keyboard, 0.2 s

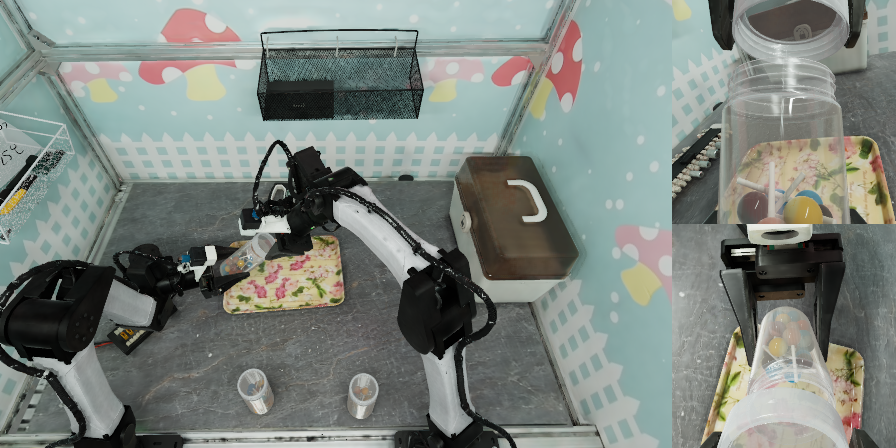R -133 646 468, -70 71 -2, -26 -23 94, 55. L -205 723 470, 94 4 34, 31 26 -91, 54. Camera 864, 1 78 63, 100 -1 0

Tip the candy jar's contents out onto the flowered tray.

R> d13 f5 w1 l2 x11 L> x40
